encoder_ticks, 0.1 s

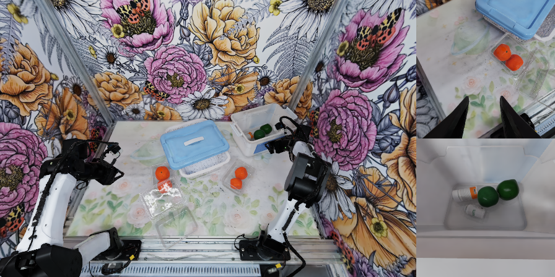R joints -25 115 82 -21 -33 -36, 489 -432 106, 69 27 -67, 37 -93 0, 93. L joints 15 65 65 -68 22 41, 247 305 209, 45 -27 -85, -51 -86 0, 51. Camera -123 -68 867, 64 -1 -76, 0 -100 1
1766,3358,2980,1815,1677,1642,93,2224,2783,2787,1278,2300,2515,51

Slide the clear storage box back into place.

1771,3364,2982,1825,1676,1647,94,2224,2783,2787,1278,2300,2515,52
